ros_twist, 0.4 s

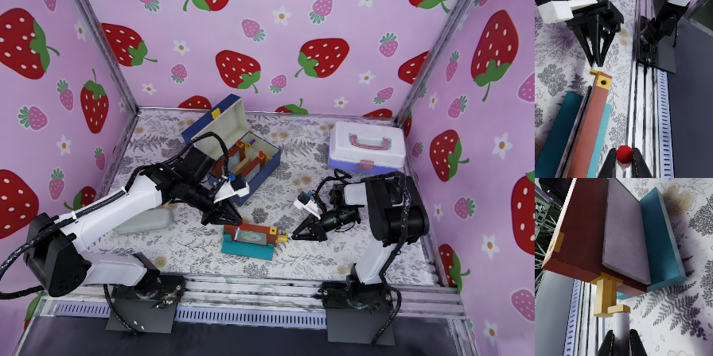R 159 -125 71, -29 87 -40, 70 -9 -71, 12. L 141 45 200, -21 -76 -61, -91 -8 41, 11. Camera -194 -42 911, 56 1 -83, 4 -100 1

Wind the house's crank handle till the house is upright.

right_twist: {linear: {x: 0.000, y: 0.000, z: 0.000}, angular: {x: 0.00, y: 0.00, z: 0.00}}
right_gripper: {position: 0.008}
left_twist: {linear: {x: -0.007, y: -0.094, z: -0.006}, angular: {x: -0.27, y: -0.34, z: -0.46}}
left_gripper: {position: 0.000}
